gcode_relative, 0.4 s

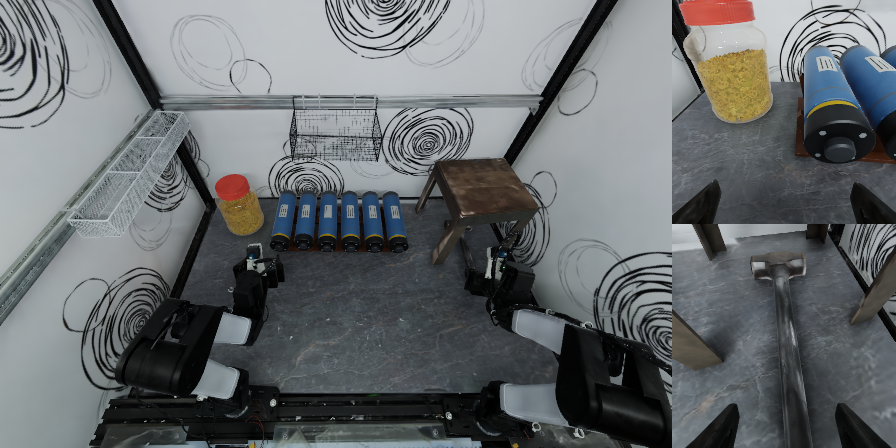R 362 -367 69, 81 -7 -58, -9 -100 -2, 71. L 355 306 102, 96 15 -23, 14 -99 -4, 93. Camera -74 57 798, 64 3 -77, 5 -100 0

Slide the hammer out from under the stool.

T1 G91 G1 X-1.7 Y-9.7 Z-2.4 A-0.5 B5.7 C2.3 S70.0
